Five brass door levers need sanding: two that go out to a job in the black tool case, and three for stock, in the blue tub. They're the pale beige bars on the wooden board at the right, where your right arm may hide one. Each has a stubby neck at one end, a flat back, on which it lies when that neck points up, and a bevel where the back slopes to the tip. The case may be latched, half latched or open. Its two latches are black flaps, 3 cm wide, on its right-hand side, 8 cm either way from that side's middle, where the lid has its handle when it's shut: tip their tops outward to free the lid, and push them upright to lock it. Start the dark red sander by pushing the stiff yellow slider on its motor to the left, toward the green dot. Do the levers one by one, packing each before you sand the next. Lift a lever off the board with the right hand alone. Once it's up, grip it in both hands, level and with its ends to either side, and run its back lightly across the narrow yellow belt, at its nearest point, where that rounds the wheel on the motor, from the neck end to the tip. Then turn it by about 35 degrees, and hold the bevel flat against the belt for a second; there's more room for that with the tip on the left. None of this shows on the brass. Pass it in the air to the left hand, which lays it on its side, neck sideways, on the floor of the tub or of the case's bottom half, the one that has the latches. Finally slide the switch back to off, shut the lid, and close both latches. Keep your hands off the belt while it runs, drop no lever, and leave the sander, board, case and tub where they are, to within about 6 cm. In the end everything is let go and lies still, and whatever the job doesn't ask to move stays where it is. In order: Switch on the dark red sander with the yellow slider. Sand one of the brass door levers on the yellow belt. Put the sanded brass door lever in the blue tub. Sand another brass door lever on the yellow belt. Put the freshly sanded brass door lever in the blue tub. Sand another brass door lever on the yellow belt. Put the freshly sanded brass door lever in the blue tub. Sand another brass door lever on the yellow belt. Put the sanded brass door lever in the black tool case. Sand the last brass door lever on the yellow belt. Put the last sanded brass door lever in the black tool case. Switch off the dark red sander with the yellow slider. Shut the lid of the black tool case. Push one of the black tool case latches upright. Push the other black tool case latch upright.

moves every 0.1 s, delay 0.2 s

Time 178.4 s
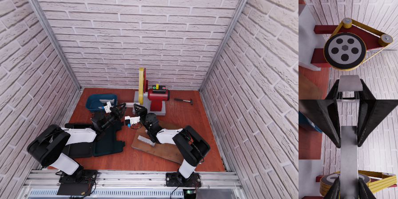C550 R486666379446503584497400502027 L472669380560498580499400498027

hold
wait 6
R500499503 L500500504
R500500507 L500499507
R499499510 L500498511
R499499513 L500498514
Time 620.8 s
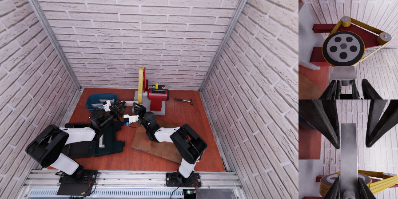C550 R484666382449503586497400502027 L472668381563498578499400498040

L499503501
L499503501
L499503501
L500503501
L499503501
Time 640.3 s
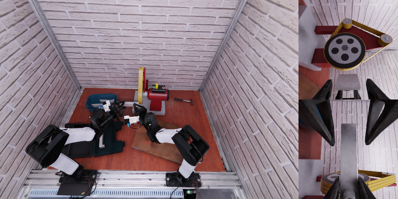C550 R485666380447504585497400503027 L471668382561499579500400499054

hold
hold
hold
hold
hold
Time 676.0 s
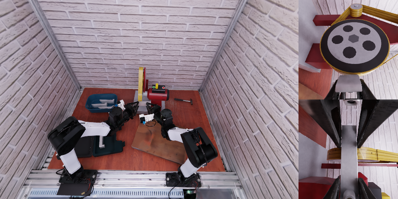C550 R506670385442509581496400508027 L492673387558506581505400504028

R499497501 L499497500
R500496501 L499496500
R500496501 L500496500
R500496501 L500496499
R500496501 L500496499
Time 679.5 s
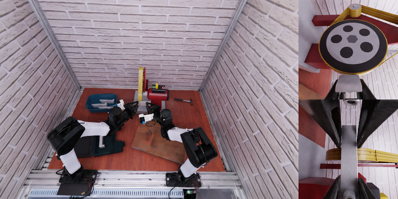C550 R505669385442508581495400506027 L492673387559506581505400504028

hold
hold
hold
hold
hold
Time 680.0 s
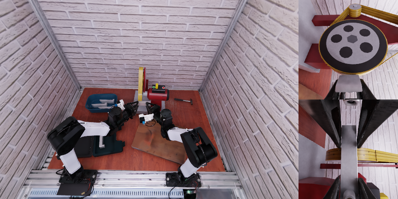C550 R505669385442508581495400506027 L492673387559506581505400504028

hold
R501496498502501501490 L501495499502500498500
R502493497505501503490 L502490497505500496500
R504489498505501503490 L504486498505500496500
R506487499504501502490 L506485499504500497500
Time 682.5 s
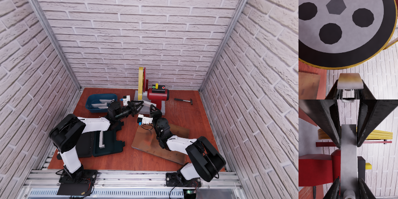C550 R513664377478502598499400502027 L501667383584501554501400499027

R491505495498513500490 L498504502501514500500
R492506496498511499490 L498505502501512500500
R492506495498510499490 L499505501501511500500
R492505495499510499490 L499505501501511500500
R493505497499507499490 L500505501501508500500
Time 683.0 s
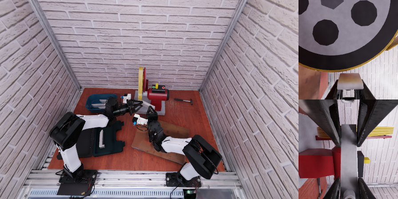C550 R512664374493502600500400502027 L500667382592501540501400499027

R494505498499504499490 L500504502501505500500
R496504499 L500504502501503500500
R496504500 L500504502
R495505500 L500504502
R495505500 L500504502
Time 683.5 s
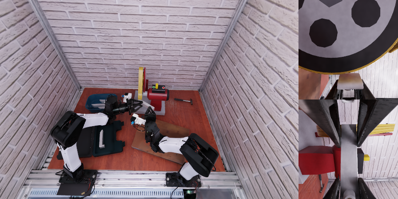C550 R511664373501502600501400502027 L500667382595501532502400499027

R495504500 L500504501
R496503499 L500503501
R496502499
R496501500
R496501500
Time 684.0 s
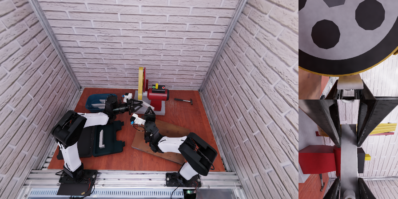C550 R511665373503503600500400503027 L500668382595501530501400499027

R497501500
R497501500
R497500500
R497500500
R497501500
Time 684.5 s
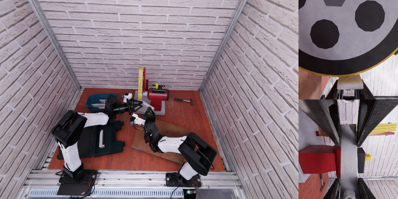C550 R511665373503503600500400503027 L500668382595501530501400499027

R497501500
R497501500
R497501500
R497501500
R498501499
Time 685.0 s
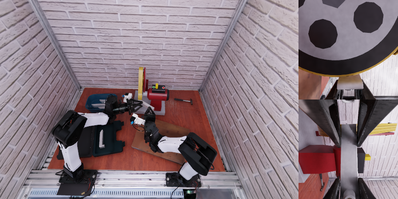C550 R511665373503503600500400503027 L500668382595501530501400499027

R498501499
hold
hold
hold
hold
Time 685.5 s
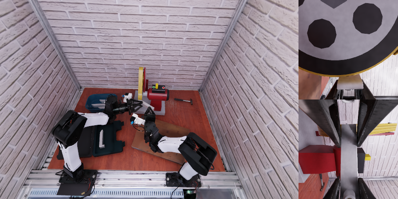C550 R511665373503503600500400503027 L500668382595501530501400499027

hold
hold
hold
hold
hold
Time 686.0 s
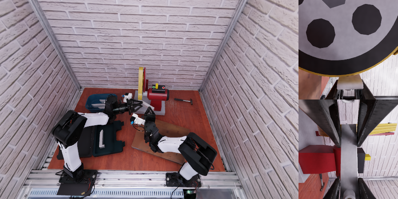C550 R511665373503503600500400503027 L500668382595501530501400499027

hold
hold
hold
hold
hold
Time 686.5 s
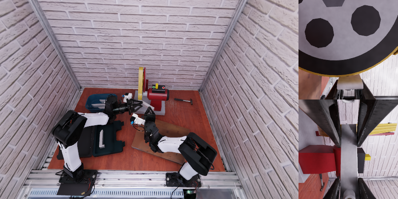C550 R511665373503503600500400503027 L500668382595501530501400499027

hold
hold
hold
hold
hold
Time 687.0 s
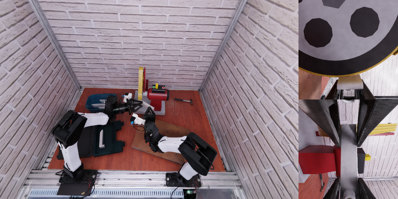C550 R511665373503503600500400503027 L500668382595501530501400499027

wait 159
R500500503500501500490 L500501502500501500490
R500500505500503500490 L500501504500502500490
R499500508500504500490 L500502507500503500490
R498500510500505500490 L499502509500503499490
R499499508500504501490 L499500507
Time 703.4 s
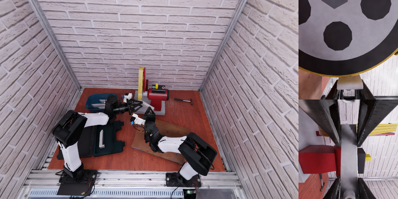C550 R511665373503503600500400503027 L500668382595501530501400499027

R500497505 L500498503
R501496503 L501497502
R501496503 L501496502
R501496503 L501496502
R501496503 L501496502
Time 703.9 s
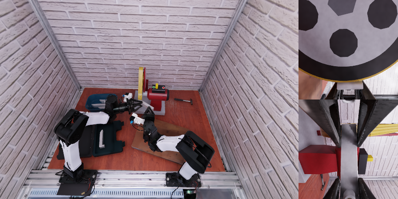C550 R510666375505504600499400504027 L500670384596501528501400499027

R501496503 L501496502
R500496503 L500496502
R500496503 L500496502
R499496503 L500497501
R499496503 L500497501
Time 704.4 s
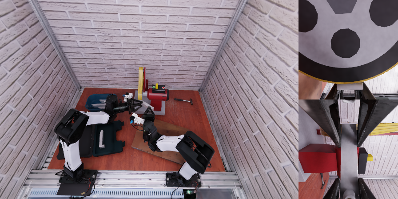C550 R510666374507504600499400504027 L500670384596501527501400500027

R498497502 L500497501
R498497502 L500497501
R498496502 L500497502
R498496502 L499497502
R498496501 L499497503
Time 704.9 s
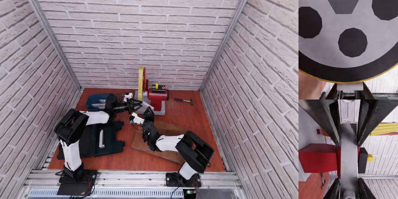C550 R510666375508505600499400505027 L500670384597501526501400501027

R498496501 L499497503503498500490
R498496501 L499497502503498500490
R498496492 L499497494503498500490
R498496484 L499497486503498500490
R499497479 L499497481503498500540
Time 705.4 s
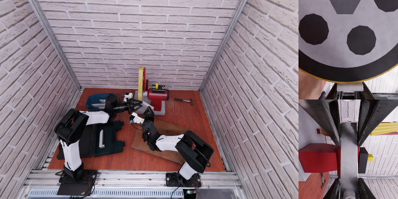C550 R510666375508505600499400505027 L500670384597501525501400501027

R500498475 L499498477502499500540
R503499470 L497500473500500500540
R510501468499503501490 L491506472496500501517
R512502472494505504490 L489510474494502501510
R511503477490505507490 L491510477494505501500
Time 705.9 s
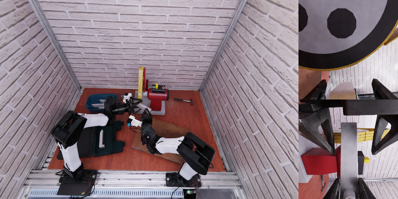C550 R506665369502504600500400504027 L499666380595497530499400494077

R510506486484505510490 L492512482494508501500
R506508492480505512490 L491514485493510502500
R504511494477505513490 L489516485493511502500
R503516493475504513490 L488518487492511503500
R505521492473503512490 L490519486492507502500
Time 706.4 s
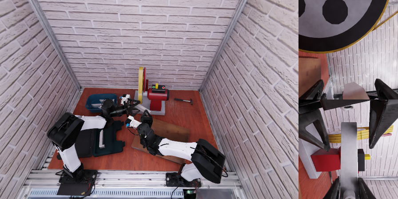C550 R505661365501515599513402515027 L497665376596495529498400491082

R507522491473503512490 L492521485491503502500
R508520491474503512490 L494523484491498502500
R509519492474503512490 L494521485491495502500
R507518493474503512490 L494515487492491501500
R506518493474503512490 L494510488493488500500
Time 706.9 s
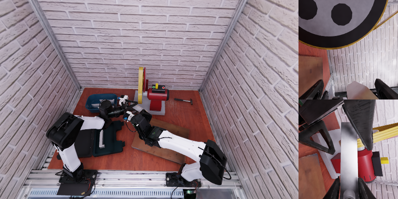C550 R501663365493542590531415542027 L493668376595496530498400491082

R504519493474503512490 L493510489494486499500
R503520492474502512490 L492512492493485499500
R503519492474502512490 L491514494493484500500
R502517491474501512490 L490514495493483500500
R501516491474501512490 L490513494493483499500
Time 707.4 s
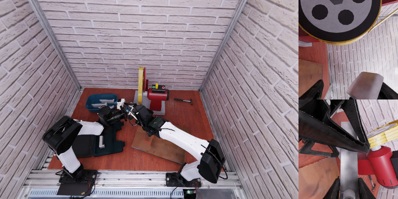C550 R499665366482563575547438563027 L491669374588494546498400491082

R500515491474501513490 L490514494493483499500
R499515490474500513490 L490515495493483499500
R499515490474500513490 L489515495493482499500
R498515489475500512490 L489515496493483500500
R498514488476500511490 L488515496494484500500
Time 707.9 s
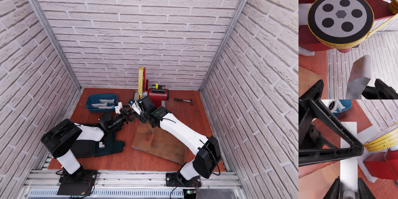C550 R497667367467576556556468576027 L490670374575493565498400491082

R498513488480499509490 L489515496494488500500
R500511487483499507490 L490516496494491501500
R501510488488500503490 L493517496494491501472
R502508489491500501490 L496517495493489501472
R503507490493500499490 L498518495493486501485
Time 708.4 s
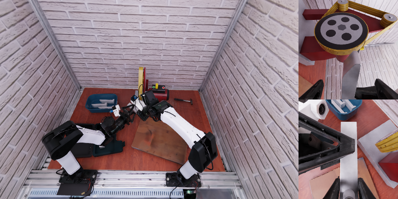C550 R495669367455580539559493581027 L487669375561491579496400491076

R505507491495501498490 L498519498493484502500
R506508492495501497490 L497519501493485502500
R507508492496501497490 L497519503493487502500
R506507493496501497490 L497519502494492503500
R505506495497501498490 L498520500494496504500
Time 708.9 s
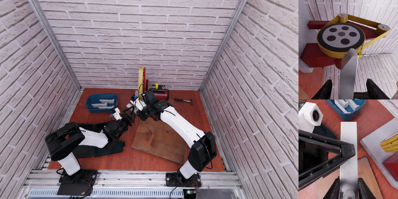C550 R495670366453581536558498581027 L487669374545490589495400492055

R504504497 L500520499494500504500
R502502499 L503520498494502504500
R502502499 L505520497494503504500
L506519497495504504500
L506519497495504504500
